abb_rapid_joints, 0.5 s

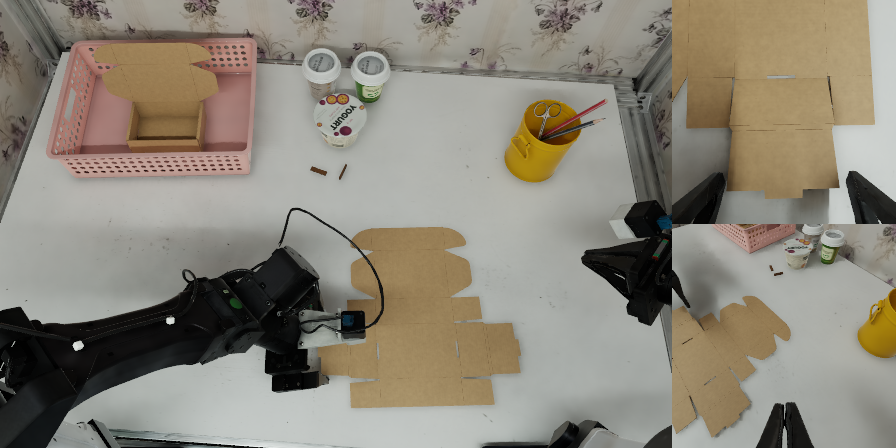R joints -43 79 57 -70 -54 -91, 249 -340 179, 53 63 -57, 76 -65 -1, 0. L joints -49 92 44 -19 21 37, 170 19 31, -2 -51 -86, -100 0 3, 87. Camera -24 -2 842, 44 0 -90, -1 -100 0
T_ROB_R: MoveAbsJ [-42.5,78.8,57.4,-70.3,-54.3,-90.5], vmax, fine, tool0;
T_ROB_R: g_MoveTo 0.0;
T_ROB_L: MoveAbsJ [-49.3,92.2,43.9,-18.7,21.0,36.8], vmax, fine, tool0;
T_ROB_L: g_MoveTo 86.8;

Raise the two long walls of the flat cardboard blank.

T_ROB_L: MoveAbsJ [-50.0,92.4,45.1,-19.2,20.5,36.0], vmax, fine, tool0;
T_ROB_L: g_MoveTo 87.2;
